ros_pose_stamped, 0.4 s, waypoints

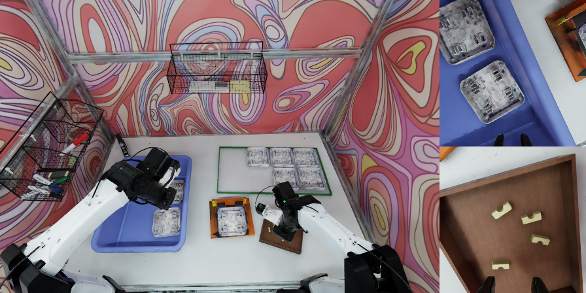R 212 -257 54, 12 -3 -99, 81 -57 12, 27. L 262 140 210, 28 -14 -95, -43 -90 1, 14. Camera -100 -44 873, 66 1 -75, -1 -100 -3
right_pose: {position: {x: 0.2121, y: -0.2573, z: 0.0543}, orientation: {x: 0.886, y: 0.460, z: 0.046, w: 0.041}}
right_gripper: {position: 0.0271}
left_pose: {position: {x: 0.2620, y: 0.1404, z: 0.2102}, orientation: {x: 0.964, y: -0.215, z: 0.153, w: 0.037}}
left_gripper: {position: 0.0136}

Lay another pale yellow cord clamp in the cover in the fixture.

right_pose: {position: {x: 0.2111, y: -0.2549, z: 0.0535}, orientation: {x: 0.883, y: 0.466, z: 0.047, w: 0.043}}
right_gripper: {position: 0.0280}
left_pose: {position: {x: 0.2870, y: 0.2292, z: 0.2365}, orientation: {x: 0.986, y: 0.001, z: 0.169, w: -0.004}}
left_gripper: {position: 0.0123}
